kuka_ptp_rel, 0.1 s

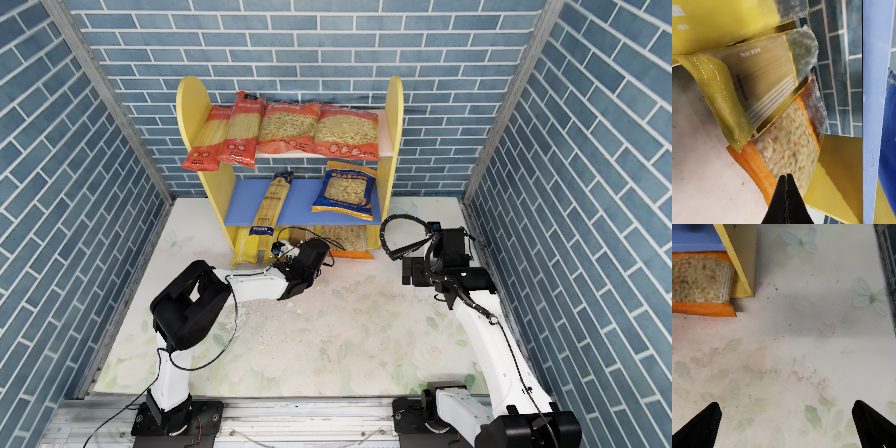R joints 3 63 55 -44 2 1, 299 -296 199, 62 0 -79, 0 -100 0, 92. L joints -45 118 71 11 -32 -98, 437 -7 93, 86 -11 -50, 46 -30 84, 0. Camera -123 -65 881, 64 -1 -77, -1 -100 0

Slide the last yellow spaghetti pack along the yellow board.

R: GRIP(92.4)
L: PTP_REL {A1 0.72, A2 2.28, A3 1.86, A4 0.62, A5 0.33, A6 0.73}
